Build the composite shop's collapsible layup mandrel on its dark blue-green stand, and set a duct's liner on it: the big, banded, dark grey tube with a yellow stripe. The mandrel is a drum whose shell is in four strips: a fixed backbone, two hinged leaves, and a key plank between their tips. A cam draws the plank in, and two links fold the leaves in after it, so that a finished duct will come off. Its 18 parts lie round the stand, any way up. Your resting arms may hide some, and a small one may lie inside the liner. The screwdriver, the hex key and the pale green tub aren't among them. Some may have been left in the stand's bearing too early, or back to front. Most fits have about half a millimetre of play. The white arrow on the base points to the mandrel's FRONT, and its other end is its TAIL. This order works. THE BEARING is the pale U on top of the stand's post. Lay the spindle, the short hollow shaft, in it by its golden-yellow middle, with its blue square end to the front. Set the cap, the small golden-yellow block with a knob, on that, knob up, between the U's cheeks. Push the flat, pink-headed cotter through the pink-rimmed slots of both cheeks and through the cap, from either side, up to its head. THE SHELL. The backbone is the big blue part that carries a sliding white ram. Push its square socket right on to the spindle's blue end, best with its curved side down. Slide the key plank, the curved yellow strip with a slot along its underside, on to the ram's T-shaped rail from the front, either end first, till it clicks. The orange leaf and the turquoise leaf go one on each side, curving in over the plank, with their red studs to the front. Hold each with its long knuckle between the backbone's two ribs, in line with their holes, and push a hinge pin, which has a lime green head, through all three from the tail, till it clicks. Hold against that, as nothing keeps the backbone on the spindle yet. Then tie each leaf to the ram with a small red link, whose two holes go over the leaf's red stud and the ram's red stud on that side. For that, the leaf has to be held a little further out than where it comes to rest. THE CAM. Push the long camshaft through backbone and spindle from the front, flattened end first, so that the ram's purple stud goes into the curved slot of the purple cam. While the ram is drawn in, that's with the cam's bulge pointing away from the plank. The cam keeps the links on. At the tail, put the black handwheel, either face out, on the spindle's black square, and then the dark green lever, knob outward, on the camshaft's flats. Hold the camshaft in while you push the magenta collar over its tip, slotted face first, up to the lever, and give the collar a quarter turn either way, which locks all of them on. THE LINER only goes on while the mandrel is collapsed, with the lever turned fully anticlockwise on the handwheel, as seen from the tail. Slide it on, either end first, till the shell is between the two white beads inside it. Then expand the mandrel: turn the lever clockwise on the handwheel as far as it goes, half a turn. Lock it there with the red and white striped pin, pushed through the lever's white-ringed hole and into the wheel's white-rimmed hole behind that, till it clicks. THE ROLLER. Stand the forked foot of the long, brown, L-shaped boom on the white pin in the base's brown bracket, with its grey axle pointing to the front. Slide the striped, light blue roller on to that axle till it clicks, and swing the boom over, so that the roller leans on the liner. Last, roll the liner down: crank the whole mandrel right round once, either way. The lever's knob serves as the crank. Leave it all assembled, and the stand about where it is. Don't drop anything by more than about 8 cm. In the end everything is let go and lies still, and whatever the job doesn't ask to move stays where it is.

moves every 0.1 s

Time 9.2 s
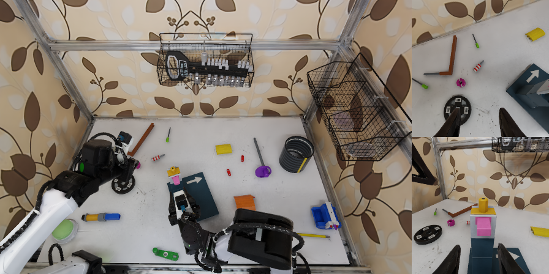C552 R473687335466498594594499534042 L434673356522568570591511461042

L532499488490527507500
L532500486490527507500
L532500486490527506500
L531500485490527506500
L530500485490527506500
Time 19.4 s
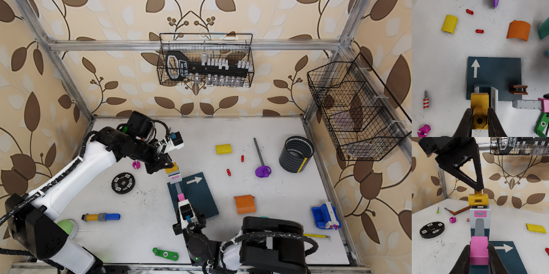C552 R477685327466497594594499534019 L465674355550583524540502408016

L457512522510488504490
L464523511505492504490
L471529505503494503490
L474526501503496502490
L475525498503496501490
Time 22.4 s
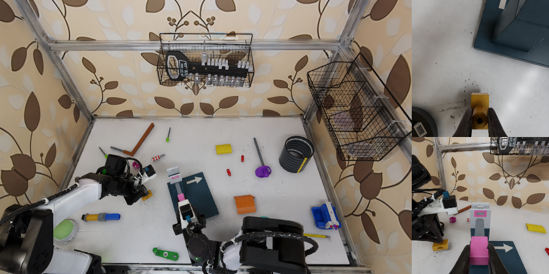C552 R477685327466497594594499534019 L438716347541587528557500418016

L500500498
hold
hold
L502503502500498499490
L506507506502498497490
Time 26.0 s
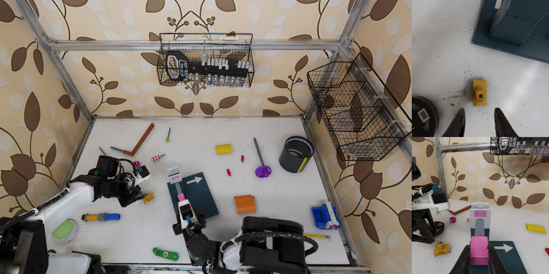C552 R477685327466497594594499534019 L433712343542586528556499417032

L478505483498513506500
L477507477497518507506
L475508472496522508506
L479506476497519507500
L476507473496521507505
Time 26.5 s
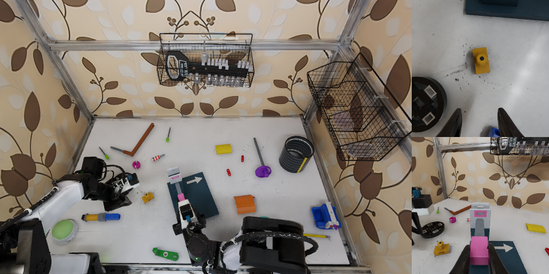C552 R477685327466497594594499534019 L422713338539590520541502409040

L474509470495524508505
L478508474495520507500
L476509475494519507500
L477511475494518507500
L475511476493516507500
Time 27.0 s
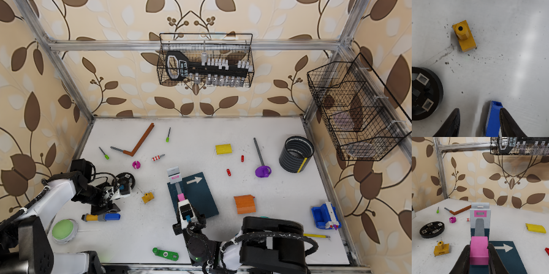C552 R477685327466497594594499534019 L413714332536592513521505402043

L482510479493512506500
L486509481493511505500
L487508482493509504500
L486508483493507504500
L488508484493506503500
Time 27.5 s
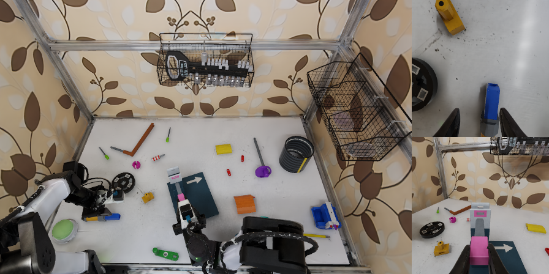C552 R477685327466497594594499534019 L407715329532594509511506401043

L490508484492506503500
L491508484492505502500
L491507484492505502500
L491507484492504502500
L494506485493504502500
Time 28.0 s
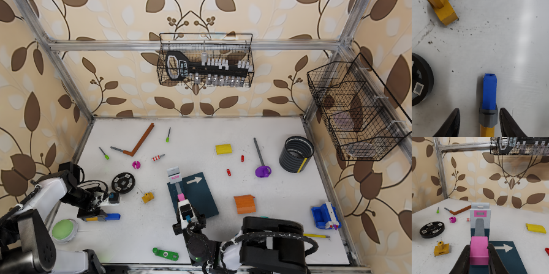C552 R477685327466497594594499534019 L403715328531595507506505400043

L497506486493503501500
L500506487493502501500
L500506487492501500500
L500506487492500500500
L500506487492500500500
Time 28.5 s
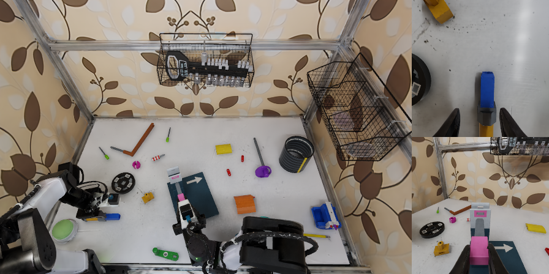C552 R477685327466497594594499534019 L403716327530595505504504400043

L500505489494500500500
L500503492496500500500
L500502495
L501502496
L501502498
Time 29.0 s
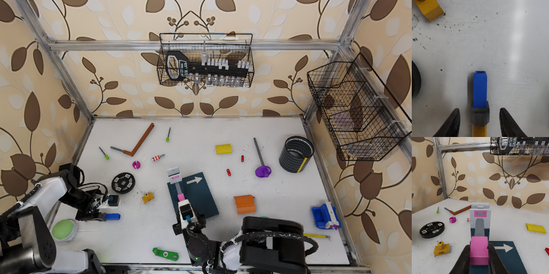C552 R477685327466497594594499534019 L403716325530595501504500400043

L501502498
L501502499
L501502499
L501501499
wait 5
L502508504502500500500
L504515508503500500500
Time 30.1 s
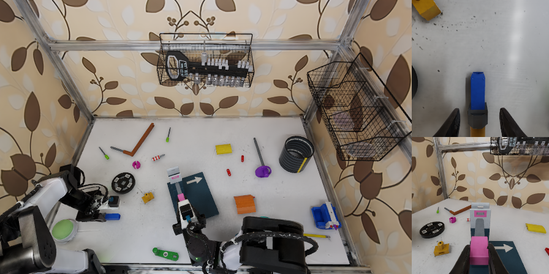C552 R477685327466497594594499534019 L403718324530595500504499400043

L505519508
L506519509503499500500
L506516509503499500500
L506514509503499500500
L505511507
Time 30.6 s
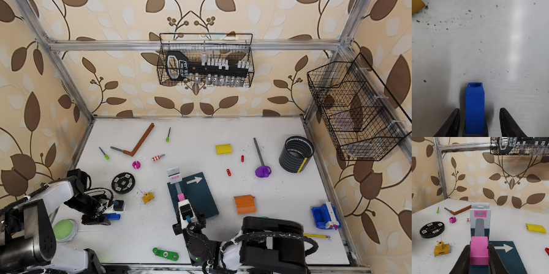C552 R477685327466497594594499534019 L405725324530595499503498400043

L505509505502499499500
L504506505
L503503506
L503502506
L503501506
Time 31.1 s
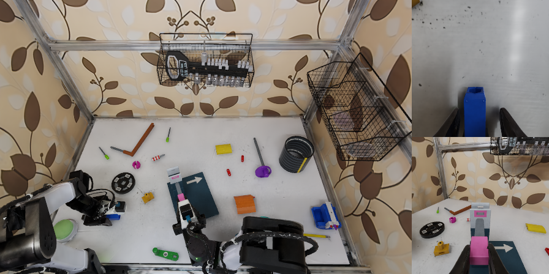C552 R477685327466497594594499534019 L405727324530595500503499400043

L503501505501499499460
L504500504501499499460
L504500503501499499479
L503500503501499499482
L502500503501500499482
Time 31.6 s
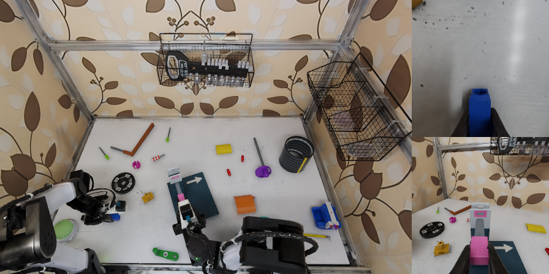C552 R477685327466497594594499534019 L406727325530595500504499400020

L502500502501500499482
L503492500500500499490
L503484497499500498490
L502472500500500499490
L500461504502500500490
L498465507503500500490
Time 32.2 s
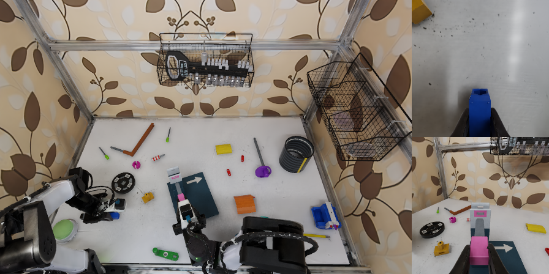C552 R477685327466497594594499534019 L406722326531595501504499400020

L499476502
L500488496
L500492496
L499492499
L499492500
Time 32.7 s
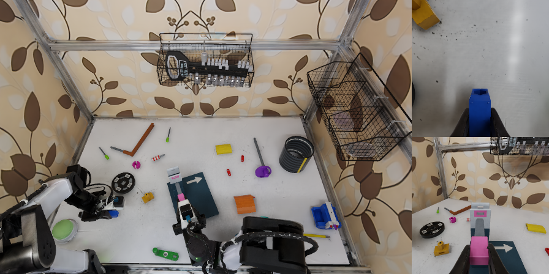C552 R477685327466497594594499534019 L407719325531595499503498400020

L498492501
L498494503
L499496502
hold
hold
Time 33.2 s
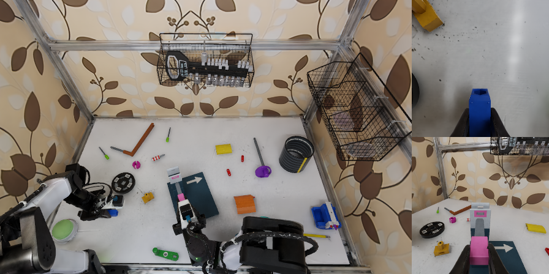C552 R477685327466497594594499534019 L407717325531595500503499400020

hold
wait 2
L509489514498496501490
L519479527495492502490
L529470540495491503490
L533472541494490503490
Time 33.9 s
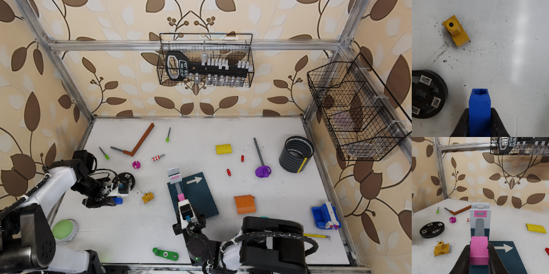C552 R477685327466497594594499534019 L413709336530595503505501400020

L534475534493489503490
L535476531494488504490
L537476529495488504490
L538476528496488505490
L540476526497487504490
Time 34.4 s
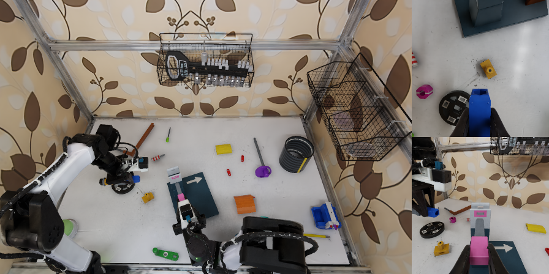C552 R477685327466497594594499534019 L430695350530595504511501401020

L541476524498487504490
L544477521499486504490
L545477520499486503490
L543482515499487503490
L539486513499487502490
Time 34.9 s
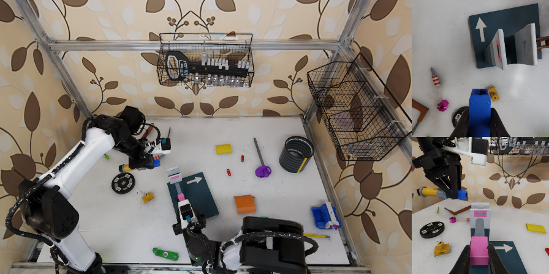C552 R477685327466497594594499534019 L450682357530595509520503402020

L533491510499488503490
L534494509499488502490
L537495509500489502490
L538497508500490502490
L540500507500490502490
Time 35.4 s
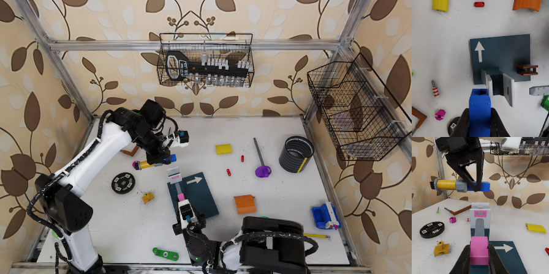C552 R477685327466497594594499534019 L466676358530595510527501404020

L540503506500491502490
L538506506500491502490
L526507507501492502490
L522510508501493502490
L519511508501494502490
